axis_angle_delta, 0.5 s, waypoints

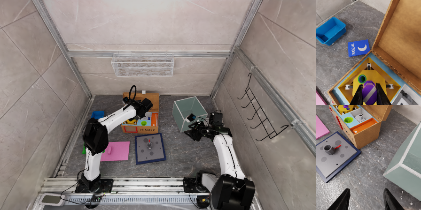R 267 -242 200, 47 60 -65, 79 -62 -1, 50. L 417 138 170, 53 50 -68, 68 -73 0, 18. Camera -131 -48 905, 65 -1 -76, 0 -100 1

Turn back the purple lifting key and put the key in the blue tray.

right gripper: 5.0
left position: -0.2 0.2 1.4; rotation: 0.61 0.24 -0.75 1.5; gripper: 0.0
